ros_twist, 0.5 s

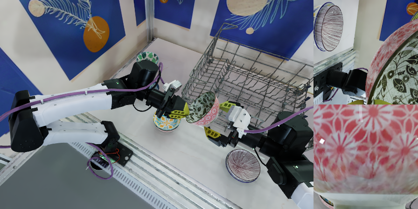R 201 -12 249, 15 96 -22, 94 -7 34, 76. L 183 72 231, 20 -94 -29, 16 -26 95, 4. Camera -119 -10 707, 48 31 -82, 54 -84 -1

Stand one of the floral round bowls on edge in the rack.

right_twist: {linear: {x: 0.004, y: 0.002, z: -0.012}, angular: {x: 0.00, y: 0.00, z: 0.00}}
right_gripper: {position: 0.075}
left_twist: {linear: {x: 0.000, y: 0.000, z: 0.000}, angular: {x: 0.00, y: 0.00, z: 0.00}}
left_gripper: {position: 0.000}
